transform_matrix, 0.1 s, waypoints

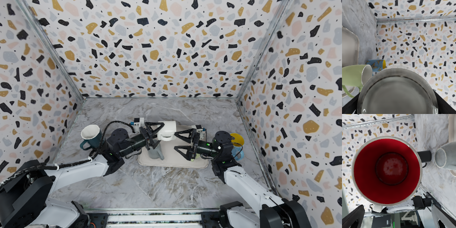R 261 -96 227, 30 95 -6, -15 -2 -99, 93. L 313 -28 232, 52 -85 -3, 2 -2 100, 82. Camera -59 -55 792, 64 -2 -77, -1 -100 2
right matrix: 0.941 -0.146 0.304 0.261 -0.310 -0.018 0.951 -0.096 -0.134 -0.989 -0.062 0.227; gripper: 0.093
left matrix: 0.854 0.021 0.520 0.313 0.521 -0.018 -0.854 -0.028 -0.008 1.000 -0.026 0.232; gripper: 0.082

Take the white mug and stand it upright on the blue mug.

right matrix: 0.934 -0.089 0.346 0.304 -0.348 -0.006 0.938 -0.079 -0.082 -0.996 -0.036 0.233; gripper: 0.095
left matrix: 0.851 0.028 0.524 0.312 0.525 -0.024 -0.851 -0.028 -0.011 0.999 -0.035 0.232; gripper: 0.041
